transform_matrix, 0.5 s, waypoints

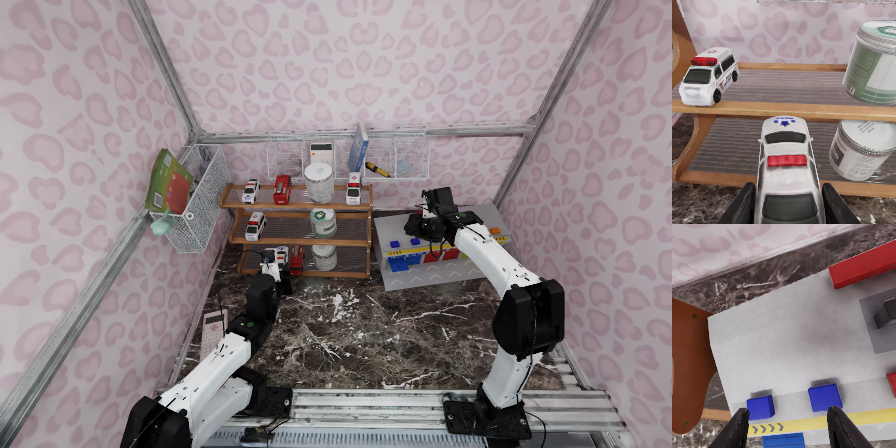R 472 -147 204, 59 26 -77, -2 -94 -33, 47. L 321 270 192, 96 6 -28, 7 -100 0, 39. Camera -133 25 898, 66 9 -74, 8 -100 -5
right matrix: 0.809 -0.018 0.587 0.472 -0.208 -0.944 0.258 -0.147 0.549 -0.331 -0.767 0.204; gripper: 0.047
left matrix: 0.280 0.066 0.958 0.321 0.021 -0.998 0.063 0.270 0.960 0.003 -0.281 0.192; gripper: 0.039

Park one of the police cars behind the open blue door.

right matrix: 0.581 -0.425 0.694 0.491 -0.753 -0.605 0.260 -0.204 0.309 -0.674 -0.671 0.204; gripper: 0.048
left matrix: 0.261 0.155 0.953 0.272 0.046 -0.988 0.148 0.101 0.964 0.005 -0.265 0.128; gripper: 0.000
